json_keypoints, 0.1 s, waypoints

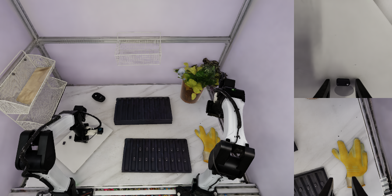R 331 -410 212, 28 -9 -96, -30 -95 0, 27. L 291 294 29, 1 1 -100, -99 -10 -1, 33. Camera -121 -55 905, 63 -2 -77, -2 -100 0
{"right": {"points": [298.1, -399.4, 327.3, 338.4, -387.9, 212.4, 324.1, -432.5, 212.5]}, "left": {"points": [290.3, 293.1, 148.7, 264.8, 291.4, 28.4, 317.7, 296.8, 28.9]}}

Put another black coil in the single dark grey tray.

{"right": {"points": [297.1, -398.6, 326.8, 337.7, -387.3, 212.0, 323.7, -431.8, 212.2]}, "left": {"points": [288.2, 293.4, 149.3, 276.5, 292.6, 29.1, 304.1, 295.4, 29.6]}}
